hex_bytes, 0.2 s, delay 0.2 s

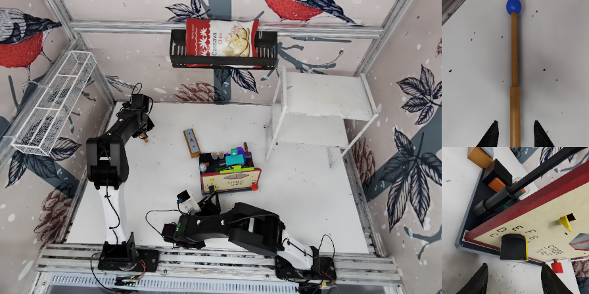R -37 861 327, 29 32 90, 65 -76 7, 53. L -366 873 655, -31 86 41, 79 0 61, 34. Camera 932, 0 84 54, 100 0 0

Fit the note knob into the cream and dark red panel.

7FD7FC8457FC8037F76C0800800800800800800A2E
